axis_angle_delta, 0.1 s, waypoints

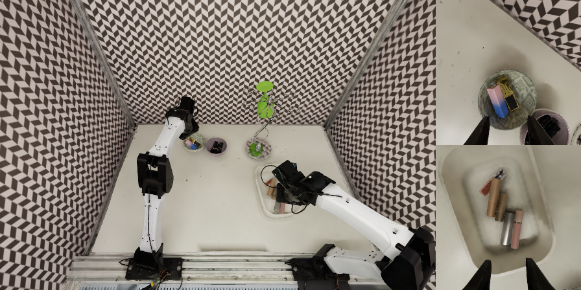R 229 -191 136, 36 -7 -93, -16 -99 1, 40. L 557 217 143, 48 3 -87, 50 -83 25, 39. Camera -115 70 877, 63 0 -78, 0 -100 0

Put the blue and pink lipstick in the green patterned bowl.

right position: -0.1 -0.1 0.0; rotation: 0.05 -0.07 1.00 0.8
left position: -0.1 0.1 -0.7; rotation: -0.40 0.43 -0.81 0.9; gripper: 4.0
